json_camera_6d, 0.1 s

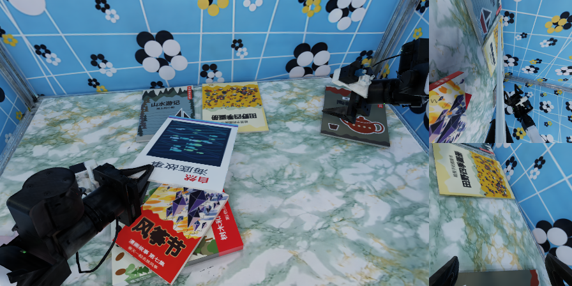R 307 -129 679, -68 -10 73, 26 -96 11, 93. L -128 54 498, 48 -45 75, 5 -85 -53, 5. Camera 542, -3 -65 -76
{"right": {"position": [0.307, -0.129, 0.679], "rotation": [-0.687, -0.266, -0.676, 0.261, -0.959, 0.111], "gripper": 0.093}, "left": {"position": [-0.128, 0.054, 0.498], "rotation": [-0.875, -0.291, 0.386, 0.046, -0.845, -0.532], "gripper": 0.005}}

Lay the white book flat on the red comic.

{"right": {"position": [0.292, -0.115, 0.675], "rotation": [-0.644, -0.310, -0.700, 0.252, -0.949, 0.189], "gripper": 0.093}, "left": {"position": [-0.139, 0.055, 0.458], "rotation": [-0.826, -0.377, 0.420, 0.043, -0.783, -0.620], "gripper": 0.000}}
